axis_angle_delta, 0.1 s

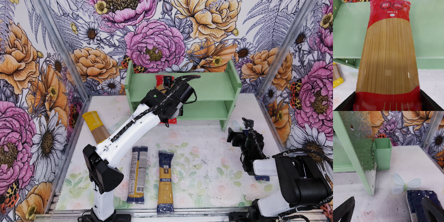R 387 -320 110, 95 -8 -31, -9 -100 -1, 94. L 377 56 318, 72 8 -69, 3 -100 -8, 79. Camera -138 57 894, 64 -1 -77, -2 -100 0

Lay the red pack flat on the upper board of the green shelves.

right position: 0.0 0.0 0.0
left position: 5.3 1.1 1.2; rotation: -0.77 -0.29 -0.57 5.4; gripper: 3.9
